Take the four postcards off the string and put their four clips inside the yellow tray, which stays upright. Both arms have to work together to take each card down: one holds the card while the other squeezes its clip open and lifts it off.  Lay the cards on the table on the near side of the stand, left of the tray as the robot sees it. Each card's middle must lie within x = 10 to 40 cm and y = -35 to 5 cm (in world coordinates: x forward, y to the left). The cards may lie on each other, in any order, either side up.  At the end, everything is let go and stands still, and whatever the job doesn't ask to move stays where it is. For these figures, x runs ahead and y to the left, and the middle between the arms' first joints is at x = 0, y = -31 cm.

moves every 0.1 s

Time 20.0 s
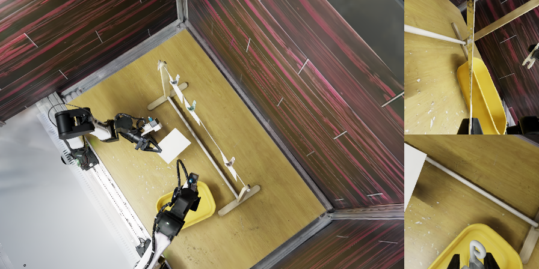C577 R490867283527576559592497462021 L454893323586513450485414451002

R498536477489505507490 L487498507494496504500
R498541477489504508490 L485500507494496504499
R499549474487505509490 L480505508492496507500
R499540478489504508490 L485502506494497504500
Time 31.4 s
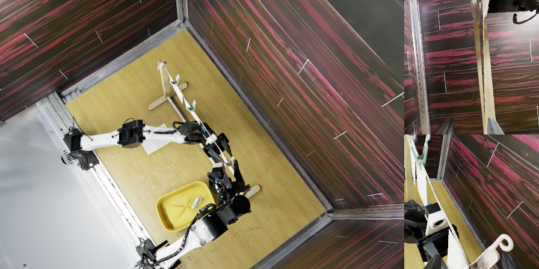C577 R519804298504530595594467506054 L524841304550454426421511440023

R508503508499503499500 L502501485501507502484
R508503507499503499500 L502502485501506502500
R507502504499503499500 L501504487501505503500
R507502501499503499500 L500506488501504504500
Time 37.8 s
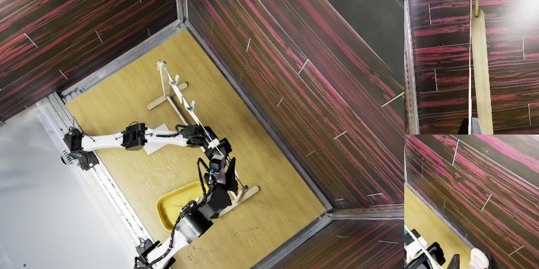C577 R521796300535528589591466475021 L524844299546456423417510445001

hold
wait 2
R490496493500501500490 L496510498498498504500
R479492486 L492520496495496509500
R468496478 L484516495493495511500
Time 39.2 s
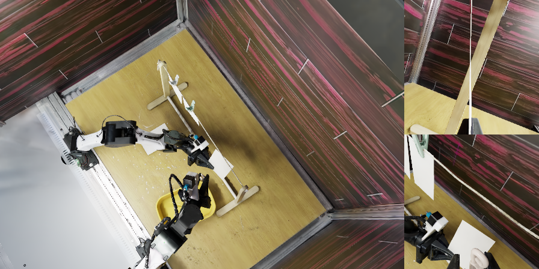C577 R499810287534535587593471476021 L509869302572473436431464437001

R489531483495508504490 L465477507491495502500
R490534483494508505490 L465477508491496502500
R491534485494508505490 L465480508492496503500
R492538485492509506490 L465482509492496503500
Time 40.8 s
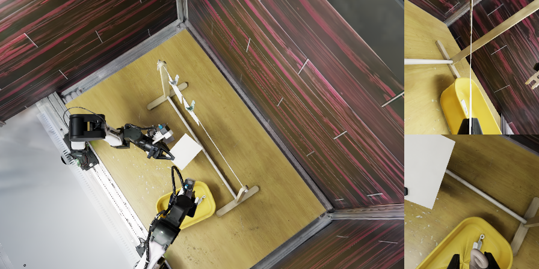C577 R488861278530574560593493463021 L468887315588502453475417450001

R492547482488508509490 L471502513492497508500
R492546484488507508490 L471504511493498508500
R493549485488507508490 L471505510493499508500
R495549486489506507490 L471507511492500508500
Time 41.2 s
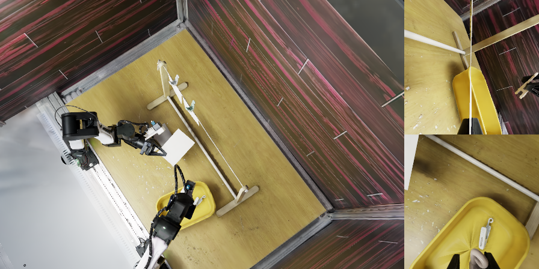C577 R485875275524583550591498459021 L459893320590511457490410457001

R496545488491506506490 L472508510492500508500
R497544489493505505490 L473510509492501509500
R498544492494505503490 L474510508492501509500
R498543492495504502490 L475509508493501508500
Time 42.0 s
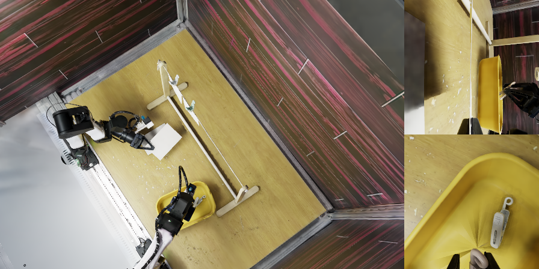C577 R482900272519589541589502454021 L444905328587527458517405473001

R501517496 L490500499497503502500
R501514496 L492499499497502502500
R501513496 L492499499497502502500
R500514495 L493499499498502502500
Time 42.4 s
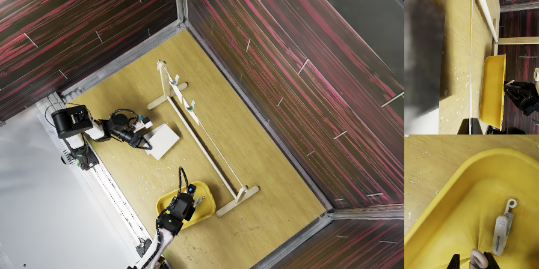C577 R483904272520589542589502454021 L442908329585531457524405478001

R499515493497501500490 L494499500498502502500
R499515493497501500490 L494499499498502502500
R499514493497501500490 L495499500498501501500
R499513492497501499490 L496497500499502500500
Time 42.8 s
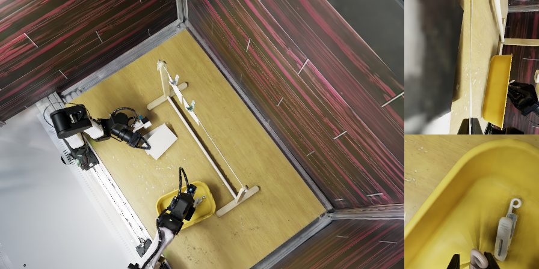C577 R482907272520589542588502453021 L440911330583535457530406482001

R499510492497501499530 L498494499500502498540
R499507492497501499530 L499493498501502497540
R499506493497501499521 L501491498502502496525
R499506492497501500500 L501490498502502496500
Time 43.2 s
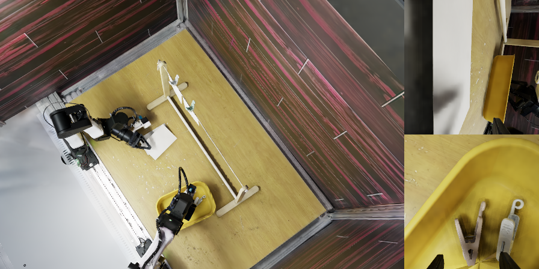C577 R482908273520588543589502454049 L439911330582536456532407483040

R499506491497501500500 L501490498502502495500
R499507491496501500500 L501491498502502496500
R500506491497501500500 L501495498501502497500
R500503493 L501496499501501497500
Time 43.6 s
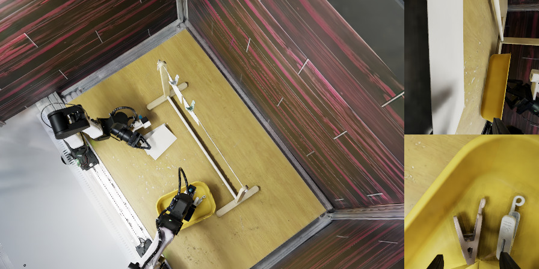C577 R482909272520589541588502453050 L439910329583534456529406482040

R500502495 L500497499
R500500497 L500498500
R500499498
hold
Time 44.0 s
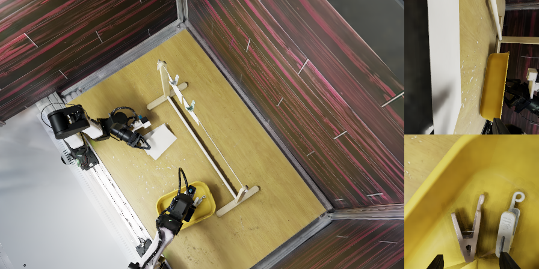C577 R482909271520590540588501453050 L439909329583533455528406482040

hold
hold
hold
hold
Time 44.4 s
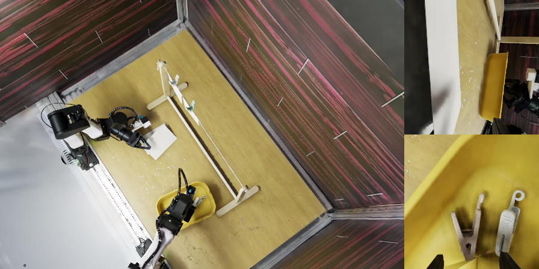C577 R482909271520590540588501453050 L440909329583533455527406481040

hold
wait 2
R501486503502498500500 L488500506
R501472505505496500500 L477498512
R502452513511492499500 L466485519504501500500
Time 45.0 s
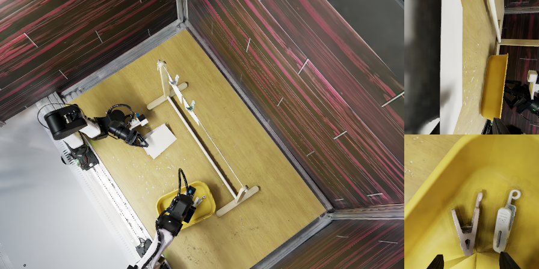C577 R482906270520589541588502453050 L436908333585532458527406481040

R504438520516489499500 L461473518507505498500
R502440526519485500500 L467464511512508497500
R500447528519483502500 L473464503513511500500
R498458530519481502500 L484463495512511501500
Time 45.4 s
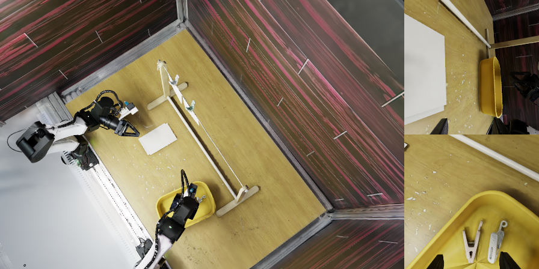C577 R485888277517579559592508462050 L429892342588531463516409462040

R497462533520480502500 L490459494513510500500
R498467535520481501500 L497460494512508499506
R500470536520482500500 L501460497512507498506
R501472534520484499500 L503464497511505498500
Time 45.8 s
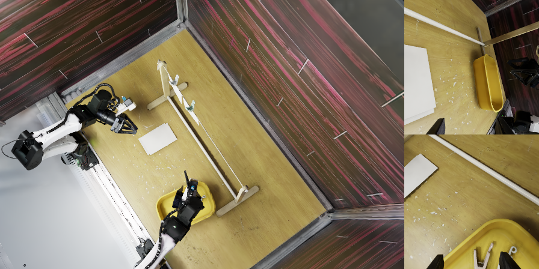C577 R485881284506570571596515477050 L430878342586532461508415448046

R503470534520485499500 L506462498511504497505
R504469534520485498500 L509460499513503496500
R505469534520486498500 L511459501513503496500
R504469534521486497500 L513457503514502495500
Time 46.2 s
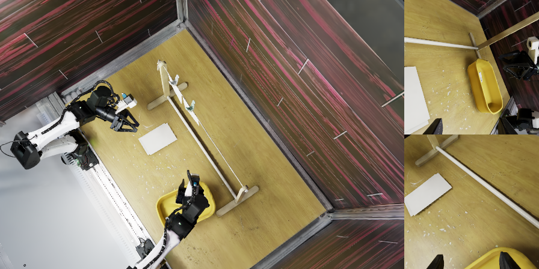C577 R486876291498559581598519489050 L433866343587531461499423436050

R504469534521486497500 L514459503514502496500
R505469533521486497500 L515462503514501496500
R506467534521486496500 L517462503514501496505
R506467534522486496500 L518462503514501495505
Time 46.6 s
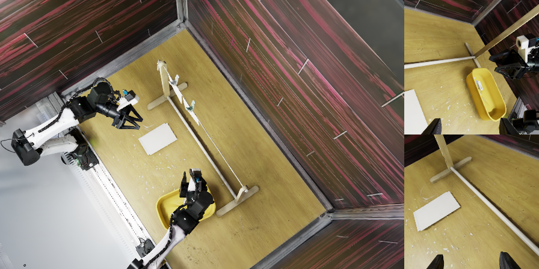C577 R488872299489546588598519502050 L439853343588530462491433426054

R505468532521487496500 L519463504514501495500
R506469532521487496500 L520462504515501495500
R507468532521487497500 L521461503515501495500
R507469532521488497500 L521463503515501495500
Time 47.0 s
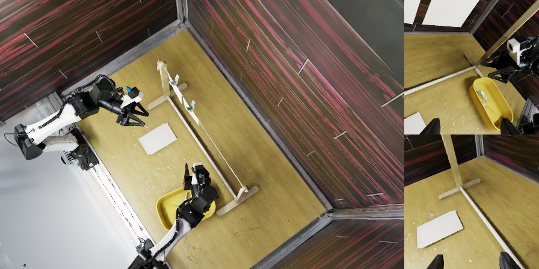C577 R490867308481532593598516515050 L446841344589529464484446418055

R507469531521488497500 L521464502515501494500
R506470531521488496500 L523465503515501494500
R505470530520488496500 L522466502515501495500
R505470529520488496500 L524464502515501494500
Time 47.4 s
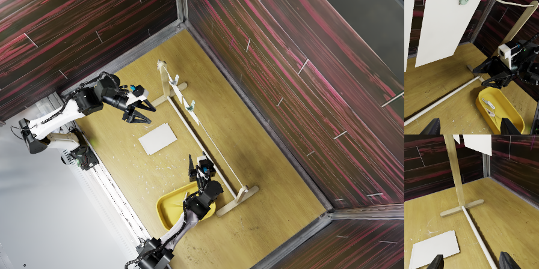C577 R493862316474517595596511525050 L454830345589527465477460411055

R505470528520488496500 L524464502516501494500
R503472526519488496500 L523467502515500495500
R501473526519486496500 L523467502516500494500
R500473526520485496500 L523468502516501494500
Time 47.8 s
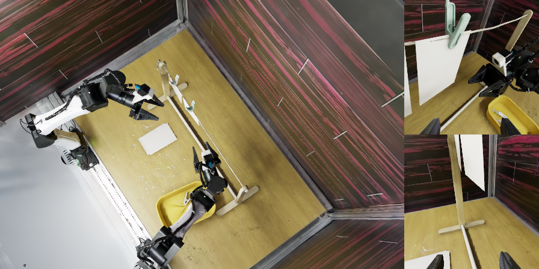C577 R497856324465502594594504535050 L463818345591525466472477407055

R498476523518486497500 L520472502514501495500
R497479519516487497500 L519476502514501495500
R495480515515487497500 L516481501513500496500
R496481513514488497500 L514483500512500497500
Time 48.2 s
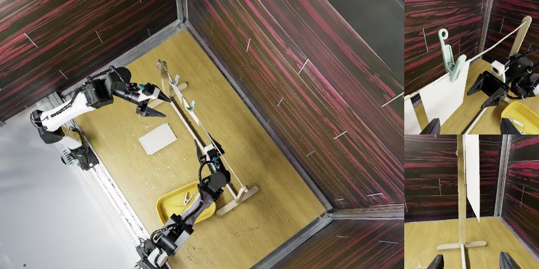C577 R498850331455489589589496545050 L469811346592523467468492406055

R496486511511490498500 L512485500510500497500
R495493507507492499500 L507490501507500499500
R496490510509490499500 L510489501510500497500
R498486516512487499500 L516485501515501495500
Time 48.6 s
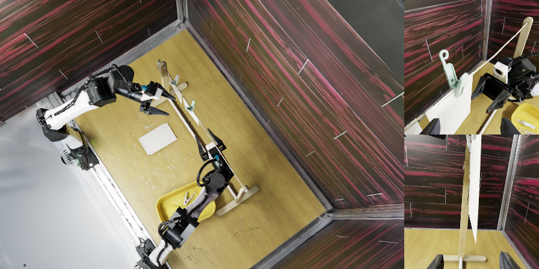C577 R498844334448481583585488551050 L473806346592522468466503406055

R498492514510489499500 L513487500513501495500
R495502507504492501500 L507493500508500498500
R493505500500495502500 L500499500503499500500
R495503500500497501500
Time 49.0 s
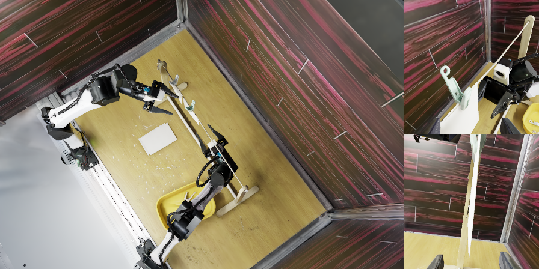C577 R498843335442476578582484556050 L476804346592521468465512407055

R497505502 L500498500
R498506504 L500498500
R499507504 L500498499
R499507504 L499498499
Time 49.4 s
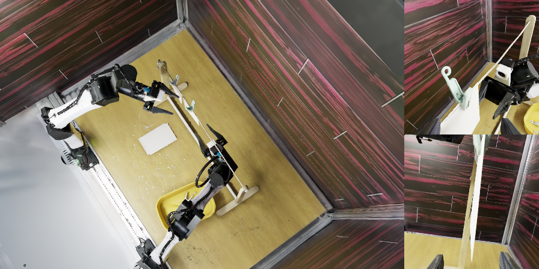C577 R498843336441476577581484557050 L476804346592522469466513407055

R500506503
R501503501
hold
hold
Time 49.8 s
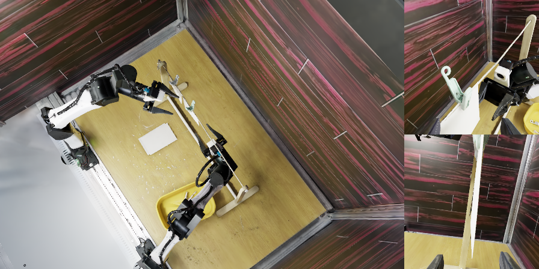C577 R497844336441476577581485557050 L476804346593522469466512407055

hold
R497498507501499501500 L508501498
R493496513502498502500 L516502497
R490494518503497503500 L522504497
R489494519503497504500 L525507499500500501500
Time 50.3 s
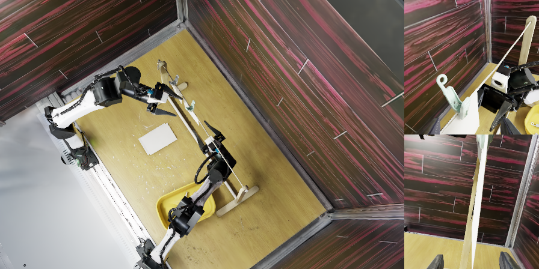C577 R495843340438475574578483560050 L480805345592522468465513407055

R493492518503498505500 L524507501
R498491516503499505500 L520504501
R501492512502500505500 L513503501
R502494510501501505500 L511501501
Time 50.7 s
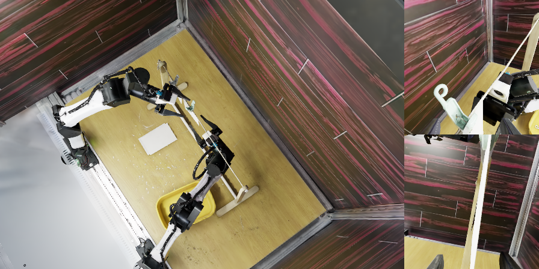C577 R492842344436472571576481562050 L485806344592523468465513407055

R502495509501501505500 L511500501
R502495510501500505500 L512501500
R502496509501500505500 L510503500
R502496509500500505465 L509504501
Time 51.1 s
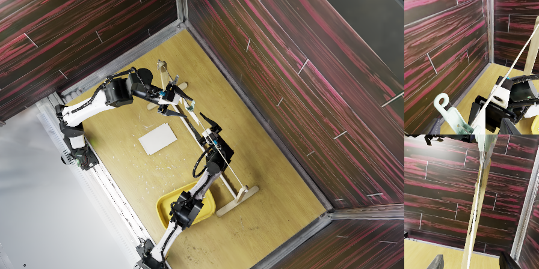C577 R492841346435470570576481563042 L488806344592523468465514407055

R502496509500501505465 L510503501
R502494509501501505480 L510502501
R502495507501501505500 L508502500
R503497505500501505500 L505502501
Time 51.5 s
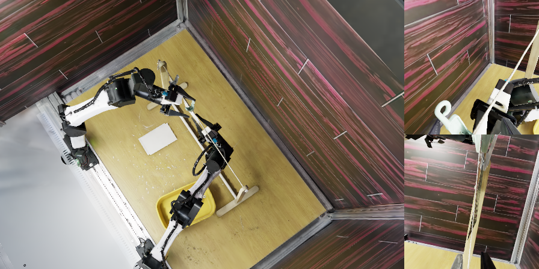C577 R491840348435469569575481563015 L490807344592523469465514407055

R504499504499501505500 L503502501
R504498503500502504500 L503501501
R504498503500502504500 L503502501
R504498503500502503500 L503502501
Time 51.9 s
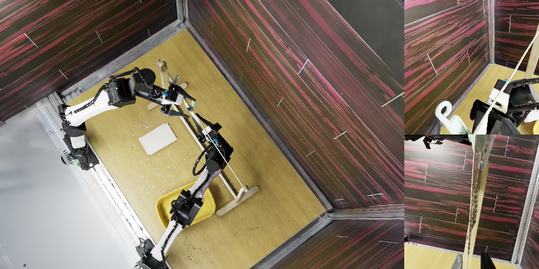C577 R491840348435468569576483563015 L490807344592523469465513407055

R503498502500501503500 L502501501
R502499502 L502501501
hold
hold
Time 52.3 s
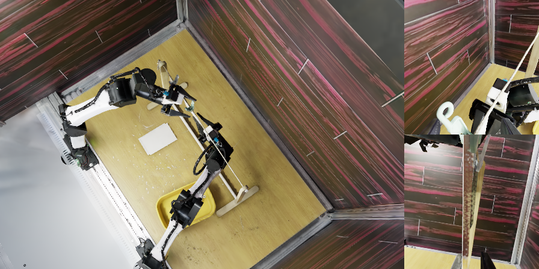C577 R492840349437467570577485562015 L490807344592523469465513407055

hold
hold
hold
hold
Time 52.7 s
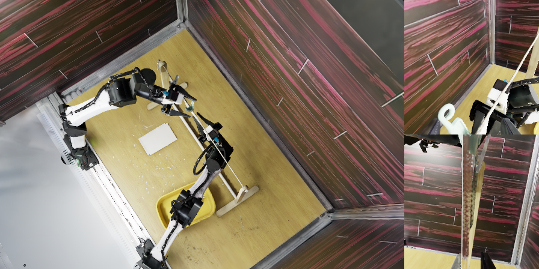C577 R492840349437466570577485562015 L491807344592522469465513407055

hold
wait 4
R500500499500500499485 L500501500500500501491
R500500499500500499485 L500501500500500501491
L500501500500500501495
